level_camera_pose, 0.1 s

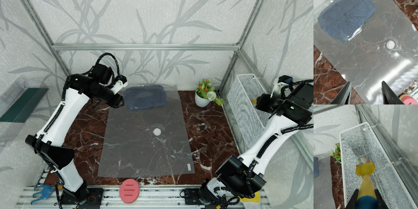R 458 499 432, 16 56 81, 95 14 -29, 24. L -191 573 486, 30 88 37, 79 -1 -61, 45. Camera 885, 0 77 63, 100 0 0
R615625358516556581595514471024 L452643372530588537579499439045

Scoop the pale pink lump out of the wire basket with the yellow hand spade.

R616628360518563576594511469000
